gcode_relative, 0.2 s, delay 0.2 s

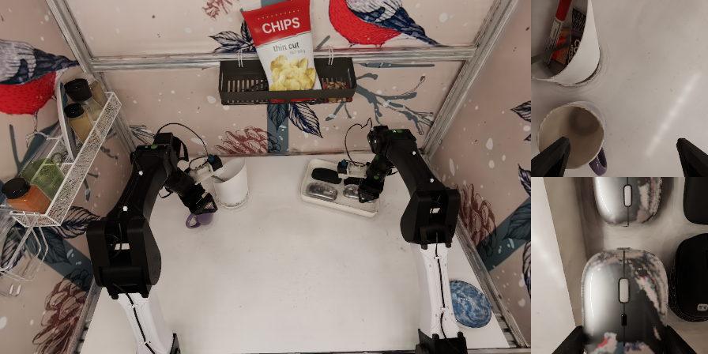R 491 -257 74, 3 14 -99, 93 -38 -3, 57. L 411 238 171, 18 -43 -89, -83 -54 10, 86. Camera -107 62 871, 65 0 -76, -2 -100 -2

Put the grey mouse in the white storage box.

T1 G91 G1 X0.1 Y0.6 Z-0.1 A0.0 B0.0 C0.0 S32.2
T2 G91 G1 X0.0 Y0.0 Z0.0 A0.0 B0.0 C0.0 S86.6
